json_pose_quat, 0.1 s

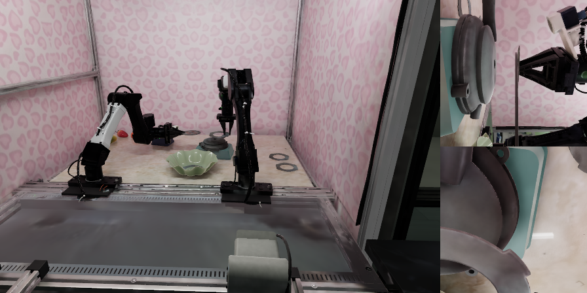R 371 -205 132, 0 0 -100, 1 -100 0, 19. L 405 29 113, 2 -100 2, 2 2 100, 2. Camera -998 -292 536, 94 8 -33, 9 -100 0
{"right": {"position": [0.371, -0.205, 0.132], "rotation": [0.000, 1.000, 0.003, 0.001], "gripper": 0.019}, "left": {"position": [0.405, 0.029, 0.113], "rotation": [0.714, 0.700, 0.015, -0.001], "gripper": 0.002}}

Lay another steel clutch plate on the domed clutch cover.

{"right": {"position": [0.396, -0.186, 0.119], "rotation": [0.010, 1.000, 0.000, -0.008], "gripper": 0.008}, "left": {"gripper": 0.000}}
